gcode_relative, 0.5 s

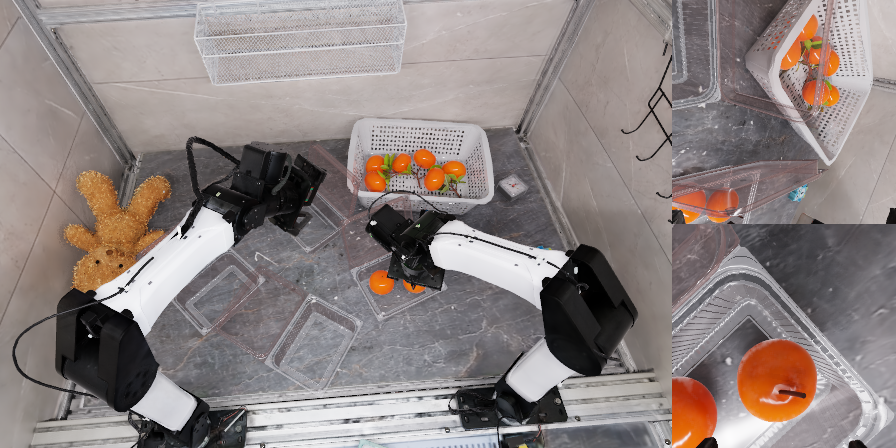R 262 -162 95, 28 -20 -94, -37 -92 8, 61. L 377 41 241, 53 -56 -64, 45 -46 76, 92. Camera -126 24 889, 55 -2 -83, -7 -100 -2

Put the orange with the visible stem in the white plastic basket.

T1 G91 G1 X0.5 Y0.1 Z-29.6 A0.1 B-0.2 C0.0 S58.5
T2 G91 G1 X0.0 Y0.0 Z0.0 A0.0 B0.0 C0.0 S91.9
